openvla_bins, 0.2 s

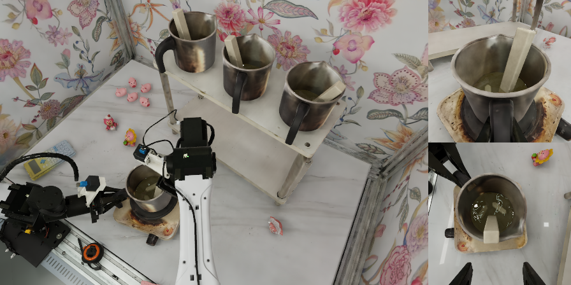R -117 91 714, -46 23 85, 39 -81 43, 49. L -266 152 801, 89 -13 44, 37 77 -51, 18. Camera 880, 0 -55 -84

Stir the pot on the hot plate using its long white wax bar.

127 128 130 127 129 127 137 128 128 128 128 128 128 0
